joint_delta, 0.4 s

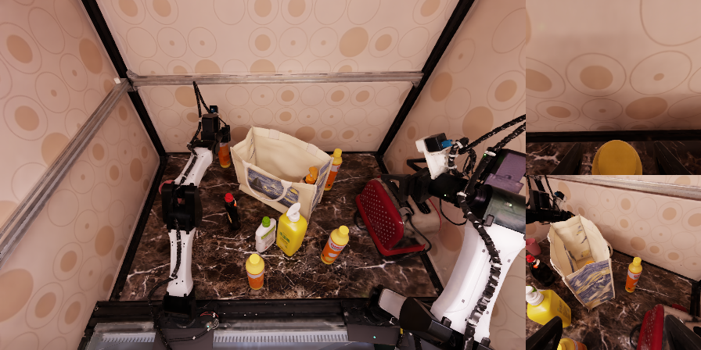R joints -24 66 102 -76 -51 -34, 254 -296 433, 80 45 -41, 49 -87 0, 95. L joints -8 134 125 -14 -6 -3, 674 242 232, 92 0 -39, 0 -100 0, 66. Camera -129 60 881, 64 -1 -77, -1 -100 0

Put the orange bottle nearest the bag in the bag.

L501503496502499500501
